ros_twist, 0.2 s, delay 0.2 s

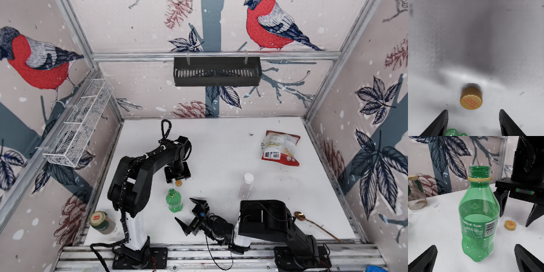R 160 141 75, 59 81 -5, 81 -59 0, 94. L 312 182 40, -2 1 -100, 31 -95 -1, 61. Camera -129 63 888, 64 0 -77, -1 -100 0

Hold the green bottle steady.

right_twist: {linear: {x: 0.050, y: 0.066, z: -0.016}, angular: {x: 0.03, y: -0.02, z: -0.02}}
right_gripper: {position: 0.089}
left_twist: {linear: {x: 0.003, y: 0.012, z: -0.035}, angular: {x: 0.00, y: 0.00, z: 0.00}}
left_gripper: {position: 0.061}
